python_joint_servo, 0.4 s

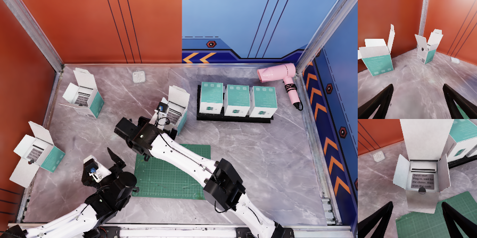R joints 57 138 129 -66 42 74, 378 63 126, 67 -22 -71, -37 -93 -6, 94. L joints -45 64 13 11 -75 -47, 251 283 124, 82 55 -16, 57 -81 12, 93. Camera 6 -14 950, 44 1 -90, 1 -100 -1
right.servo_j([0.990, 2.404, 2.245, -1.157, 0.739, 1.293])
right.gripper.move(0.094)
left.servo_j([-0.777, 1.119, 0.231, 0.184, -1.315, -0.813])
left.gripper.move(0.093)

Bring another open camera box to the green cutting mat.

right.servo_j([0.973, 2.460, 2.300, -1.204, 0.749, 1.303])
left.servo_j([-0.740, 1.115, 0.205, 0.237, -1.295, -0.757])
left.gripper.move(0.094)
